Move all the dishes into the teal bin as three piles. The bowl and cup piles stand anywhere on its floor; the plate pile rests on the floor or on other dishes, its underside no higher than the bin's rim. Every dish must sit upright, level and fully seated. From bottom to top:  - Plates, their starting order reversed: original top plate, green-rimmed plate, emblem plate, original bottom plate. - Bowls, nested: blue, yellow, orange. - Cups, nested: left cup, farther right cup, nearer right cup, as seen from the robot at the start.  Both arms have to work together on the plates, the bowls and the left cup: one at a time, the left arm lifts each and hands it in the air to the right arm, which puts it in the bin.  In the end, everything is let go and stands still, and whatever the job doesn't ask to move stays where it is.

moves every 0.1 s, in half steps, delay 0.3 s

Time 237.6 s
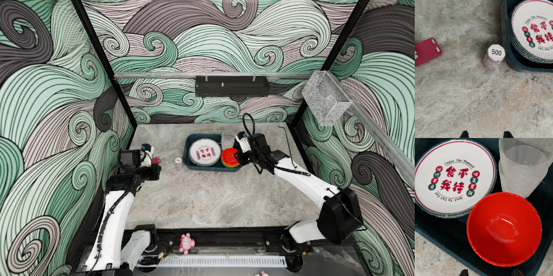C550 R536677372463571560589510544034 L440670349520575563598482490028

R503508443504500502500
R503512438503500501500
R503522417500498500500
R506514439
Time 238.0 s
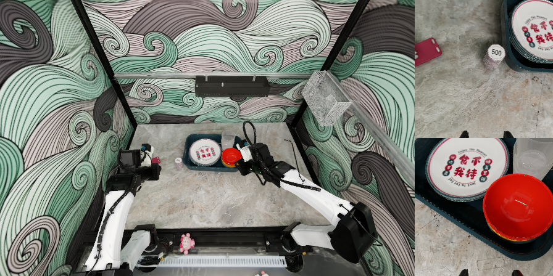C550 R535677360460568561588510546034 L440670349520575563598482490028

R508516440500502500500
R511526433498502497500
R510534412498500497500
R513526439
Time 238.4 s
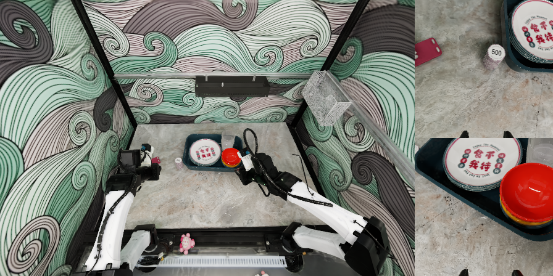C550 R534676350457565562586511549034 L440670349520575563598482490028

R514526441497504495500
R515532435496504493500
R514538415497502492500
R518532440497506492500
